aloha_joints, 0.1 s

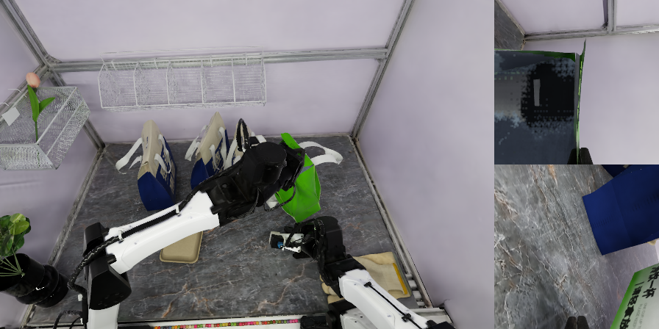R joints 12 55 11 9 -18 -69, 265 -198 75, 71 46 -54, 68 -21 70, 0. L joints -63 115 114 -11 -21 -88, 331 -208 359, 73 -65 -21, 10 -21 97, 2. Camera -88 -67 824, 64 -1 -77, -4 -100 -2
[-1.103, 2.008, 1.994, -0.189, -0.369, -1.543, 0.02, 0.209, 0.957, 0.200, 0.156, -0.317, -1.209, 0.00]

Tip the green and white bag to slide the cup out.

[-1.109, 2.015, 2.004, -0.166, -0.364, -1.547, 0.00, 0.228, 1.032, 0.201, 0.325, -0.282, -1.196, 0.00]
